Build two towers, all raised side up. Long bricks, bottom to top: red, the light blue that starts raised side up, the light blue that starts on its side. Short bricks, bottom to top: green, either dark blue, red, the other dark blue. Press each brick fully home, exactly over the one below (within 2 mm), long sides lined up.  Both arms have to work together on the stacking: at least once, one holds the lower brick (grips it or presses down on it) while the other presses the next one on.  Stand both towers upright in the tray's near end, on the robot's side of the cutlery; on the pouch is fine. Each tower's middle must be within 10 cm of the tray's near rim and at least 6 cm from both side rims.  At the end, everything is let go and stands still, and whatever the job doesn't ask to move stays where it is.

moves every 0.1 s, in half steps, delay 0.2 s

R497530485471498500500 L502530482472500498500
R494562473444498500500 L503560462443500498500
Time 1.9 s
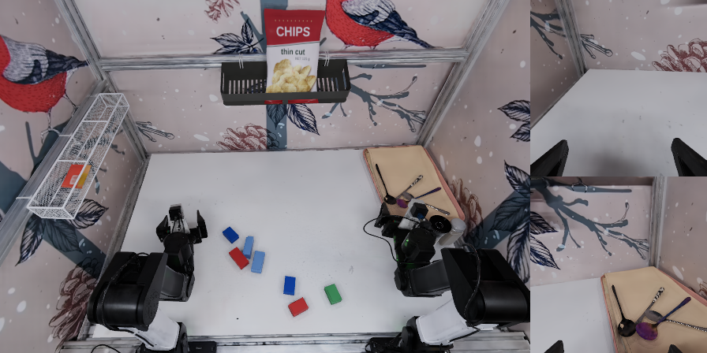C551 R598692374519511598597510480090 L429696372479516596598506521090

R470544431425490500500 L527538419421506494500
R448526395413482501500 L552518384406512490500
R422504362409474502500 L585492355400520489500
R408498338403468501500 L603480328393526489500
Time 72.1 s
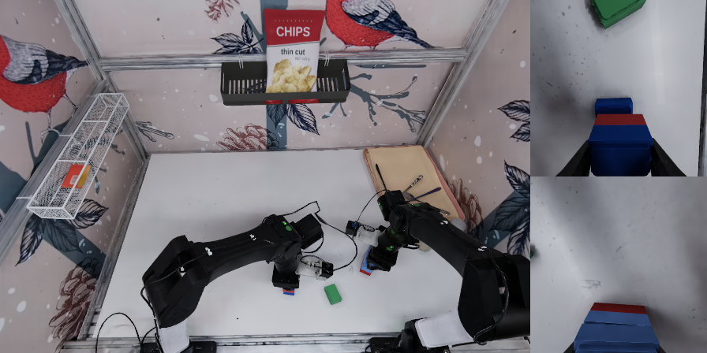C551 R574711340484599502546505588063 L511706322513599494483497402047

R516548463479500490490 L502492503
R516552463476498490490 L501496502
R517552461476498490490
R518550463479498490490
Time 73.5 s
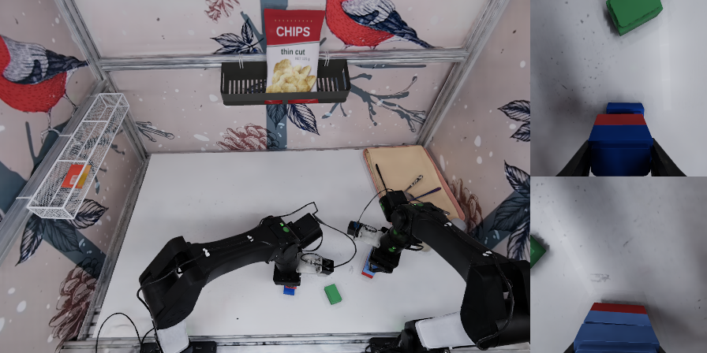C551 R574709337485599499549508587063 L513706324518598499485502401047

R502500520509500499490 L493524493495502506490
R502504520509500499490 L495516493
R502504520509500499490 L499506496
R502504518507500500490
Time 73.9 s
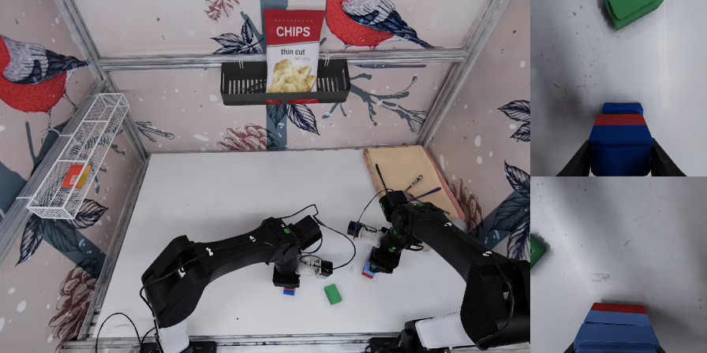C551 R574709337485599499549508587063 L512709324515599498485500401047

R501504516507500500490
R503504515507500500490
R503504515506500498490
R501502516507500500490
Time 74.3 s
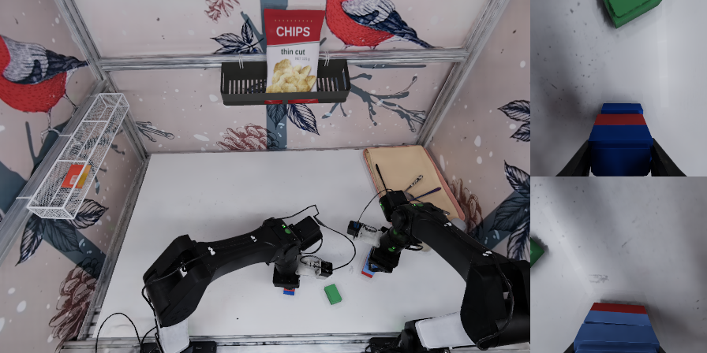C551 R574709337485599500549507587063 L512709324515599497485499401047

R503500515
R502500511
R502502506
hold
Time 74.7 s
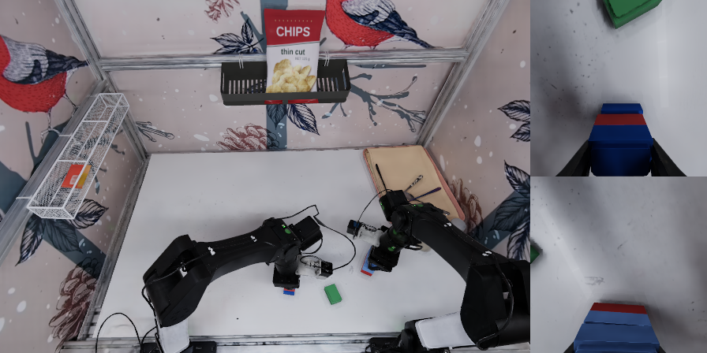C551 R574709339485599503549505587063 L512709324515599497485499401047

hold
hold
hold
hold
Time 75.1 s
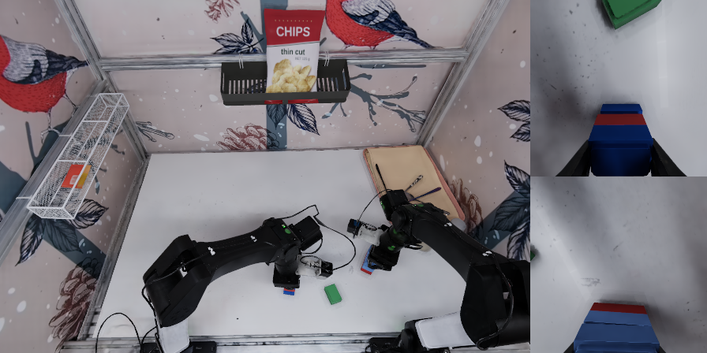C551 R574709339485599504549504587063 L512709324515599497485499401047

R501508494494500499490 L499500498
R502514489492500498490 L498502497
R504520485489500498490 L498506497
R506522481488500496490 L498508497
R508520483489500495490 L499508498
R509522482489500495490 L497514499501500502490
R512530475485500493490 L497514499
